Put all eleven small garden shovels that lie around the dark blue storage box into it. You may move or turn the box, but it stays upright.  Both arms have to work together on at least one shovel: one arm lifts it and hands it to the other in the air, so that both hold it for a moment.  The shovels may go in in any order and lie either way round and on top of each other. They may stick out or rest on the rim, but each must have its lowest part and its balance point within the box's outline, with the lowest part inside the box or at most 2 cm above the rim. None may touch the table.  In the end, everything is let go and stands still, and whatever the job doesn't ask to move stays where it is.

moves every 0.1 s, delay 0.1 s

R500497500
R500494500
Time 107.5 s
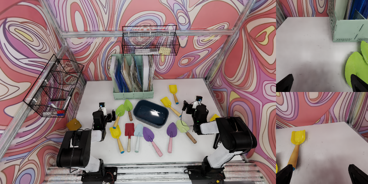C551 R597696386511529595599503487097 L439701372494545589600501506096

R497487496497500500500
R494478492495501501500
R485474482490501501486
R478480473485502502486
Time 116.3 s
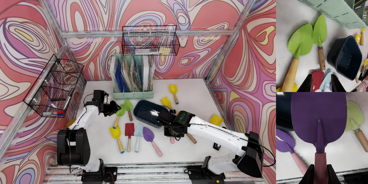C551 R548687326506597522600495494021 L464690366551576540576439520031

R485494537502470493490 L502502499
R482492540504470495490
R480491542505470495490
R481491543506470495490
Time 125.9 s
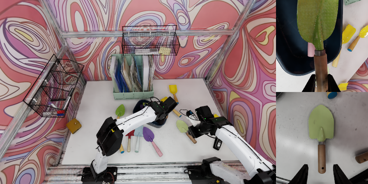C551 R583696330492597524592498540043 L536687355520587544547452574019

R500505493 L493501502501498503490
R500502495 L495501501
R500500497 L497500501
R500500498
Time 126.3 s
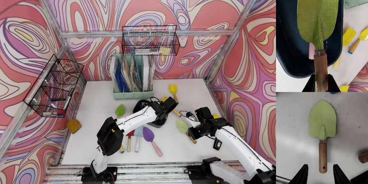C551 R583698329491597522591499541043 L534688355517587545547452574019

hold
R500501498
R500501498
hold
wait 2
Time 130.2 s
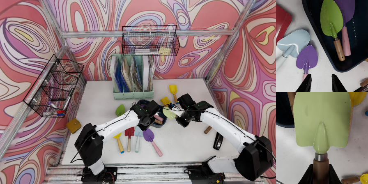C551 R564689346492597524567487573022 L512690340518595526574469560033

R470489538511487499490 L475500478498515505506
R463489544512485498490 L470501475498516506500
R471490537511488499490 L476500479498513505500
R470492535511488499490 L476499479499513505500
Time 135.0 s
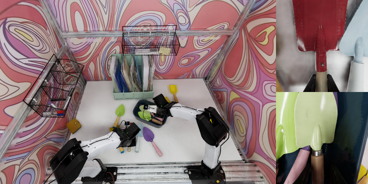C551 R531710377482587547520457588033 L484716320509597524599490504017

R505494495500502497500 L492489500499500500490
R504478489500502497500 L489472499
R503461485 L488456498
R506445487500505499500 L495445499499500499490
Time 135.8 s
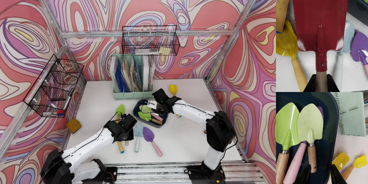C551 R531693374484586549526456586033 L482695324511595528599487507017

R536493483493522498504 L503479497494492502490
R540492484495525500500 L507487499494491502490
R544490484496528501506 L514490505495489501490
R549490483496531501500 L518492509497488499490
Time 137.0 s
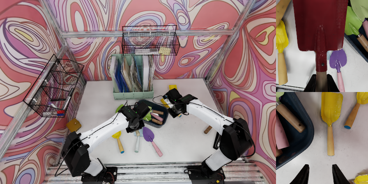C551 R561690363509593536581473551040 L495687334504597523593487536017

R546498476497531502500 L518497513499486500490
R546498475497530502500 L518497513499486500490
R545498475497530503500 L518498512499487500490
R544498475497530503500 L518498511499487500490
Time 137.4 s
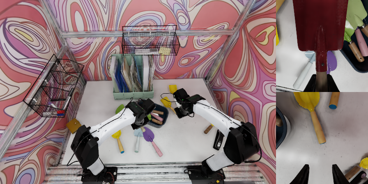C551 R573690359514594530594477527040 L501687339503597523588486546017

R543499475497529504500 L518498511499487500490
R541500474497529504500 L518498511499487500490
R541500474498529504500 L517499511499487501490
R540500474498529504500 L517499511499487501490
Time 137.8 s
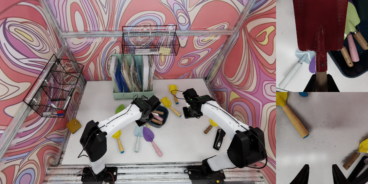C551 R585690355517595525598483500040 L507687344502597524581484556017

R539500474498528504500 L517500511498487501490
R538500473498528504500 L516500510498487501490
R537500473499528504500 L516500509498487502490
R537500473499528504500 L516501508498487502490
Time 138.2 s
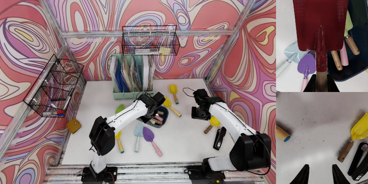C551 R597690351518596520595488472040 L513686349501597524574483565017

R536501473499528504500 L516501508498487502490
R536503474499527504500 L515502508498487502490
R533508474500527504500 L514504508498487502490
R529510475500525504500 L512506506498488503490
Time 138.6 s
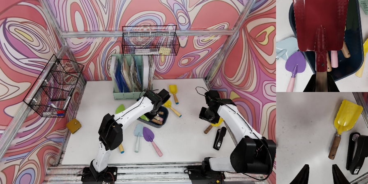C551 R609690347518597516584493447040 L519686354500597524566482573017

R521508480500519503500 L508506502498490503490
R515507487501515501500 L507509501497491504490
R510507490502512500500 L506510501498492503490
R508508490501511500500 L507511501498492503490
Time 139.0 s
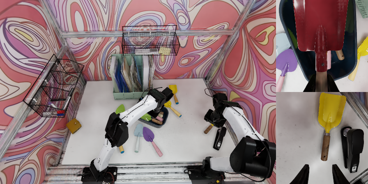C551 R615693343517598513574496432040 L523687358499597524559481579017

R508506490501509500500 L504511499498494503490
R507505492501506500500 L503509498498495503490
R505507492500504499500 L502507497498496503490
R503508492500503499500 L502506497498496503490
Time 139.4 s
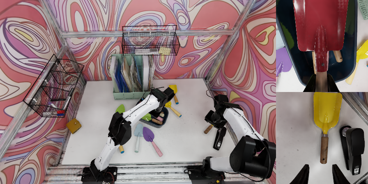C551 R617696342517598513569498428040 L525689359498597523555481582017

R503509493499503499500 L502507497499496503490
R504509493499503499500 L501508496498497503490
R504506493499503499500 L500507495498497503490
R504505492498503499500 L500506495498498503490
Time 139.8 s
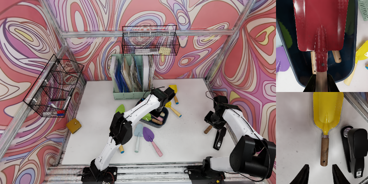C551 R617698342517597514569499428040 L526690360498597523552481583017

R503504491498503499500 L500506495498499503490
R503504491498503499500 L500505495499499503490
R503504491498503499500 L500505495499499503490
R503504490497503499500 L500504496499499503490
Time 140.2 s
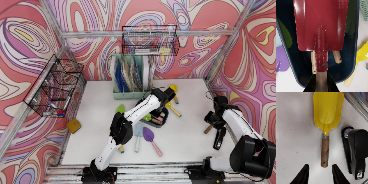C551 R617698343517597515569499428040 L526690360497597523552482584017

R503502492498502499500 L499503497
R503500494 L498501499
R502500495 L497500500
R501499496
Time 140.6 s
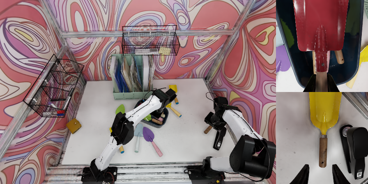C551 R617699341517598513568498426040 L526692359495597522552484584017

R501498497
R500498498
hold
hold
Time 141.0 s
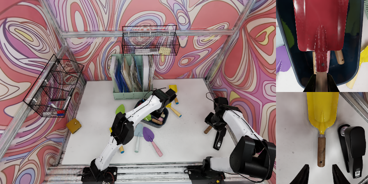C551 R618699340518598513567497426040 L526692359495597522552484584017

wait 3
R501507502 L499506499498500501490
R502513503 L498513498497500502490
R503527505501501500500 L497528498494500504490
R505538508502501501500 L497542497492500506490
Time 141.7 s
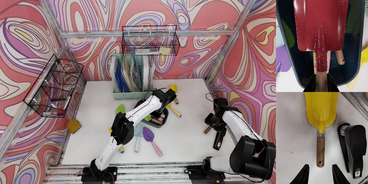C551 R618701340518598512567497426040 L525692358494598521552485584017

R506535510 L500540498492500505490
R506533512503501501500 L501541499493500504490
R505529515505500500500 L503537500494500502490
R503526513505500501500 L503530500495500500490
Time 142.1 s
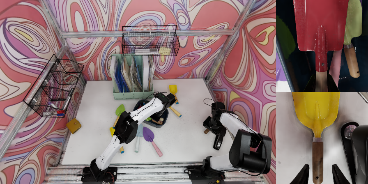C551 R619711339518598510566496425040 L524704357487598515553494585017

R502522511504499501500 L503525500496500499490
R502512512504499501468 L502518500497500499514
R502507511503499501468 L503512500498501498511
R501505509502499501483 L504510501498501498508
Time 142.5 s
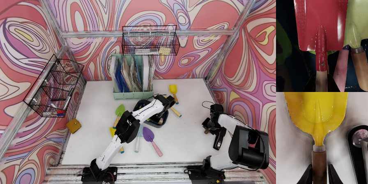C551 R620716341519597512565497424023 L524709357486598513552496585023

R501505507501499501488 L503510500
R501498507501499501488 L503501500
R501492506501499501487 L502495499
R501474506 L502479499
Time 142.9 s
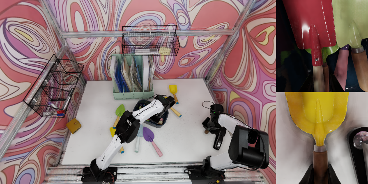C551 R620716341519597513565497424021 L524710357486598513553496585027

R501458507 L502464499
R498444509502495501490 L499455492499503498500
R495441507501492501490 L493457482498505500500
R487448503498485501490 L487471465496510503500
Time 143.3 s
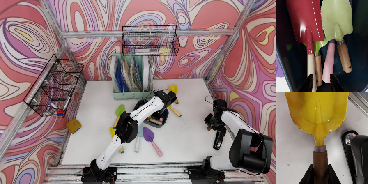C551 R621704344519597515566499424021 L526699359489598516553492585027

R481455500495480501490 L488472458498513502500
R479467499495480502490 L494475460500514501500
R477476501496480502490 L501480462503514498507
R475483504497480501490 L503488464504514497507
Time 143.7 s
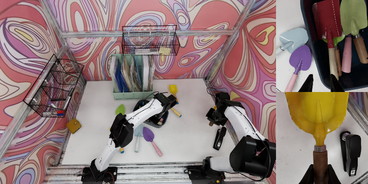C551 R617691345517597516576497435021 L521693346486598514562498579028

R472485507498479501490 L500494461503514497505
R469487512499479500490 L504493461504514496505
R468490513500479500490 L507492461505514494505
R468494514500480500490 L508493464505513494500
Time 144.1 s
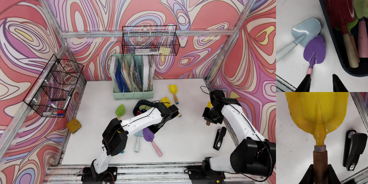C551 R609688345515598515587495451021 L520693332486598516572499569037

R468496514499479500490 L507496463505514495500
R467497516499479500490 L508499463505514495500
R469498517500480500490 L507500466504513495500
R464498517500479500490 L509501475504511495500
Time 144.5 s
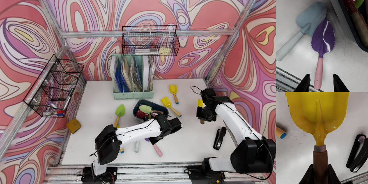C551 R599687348512598516595493470021 L520693319490597521582496558038

R460498519500476499490 L510503484504510495500
R468497517500481500490 L509501492503507495500
R467498517500480499490 L508506498502505496500
R465498518500479499490 L508509502501503496500
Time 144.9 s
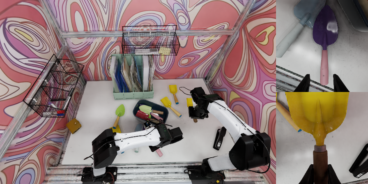C551 R588687351510598517599492490021 L521696313493597524586494550038

R470498516501482500490 L506507503501502496500
R466499517501480499490 L505503502501501496500
R463499517501478499490 L505499501501501497500
R469498517501482500490 L505497501501501497500
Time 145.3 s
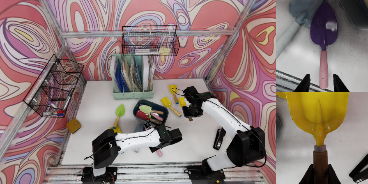C551 R579687353509598518599490508021 L522699313494597524587493549038

R464499518501479500490 L504497501
R462499519501478499490 L504497501
R468498517501482500490 L503497500
R462499516501479500490 L502497500
